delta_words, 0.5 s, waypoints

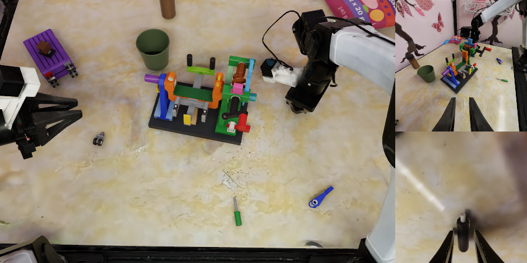R 241 694 380, 1 100 0, 56 0 83, 32. L -216 479 253, 85 30 43, 45 0 -89, 21. Camera 712, -1 91 41, 100 1 0

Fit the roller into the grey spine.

R left 1 up 1 near 1 tipaway 0 close 32 L right 0 tipaway 0 open 1
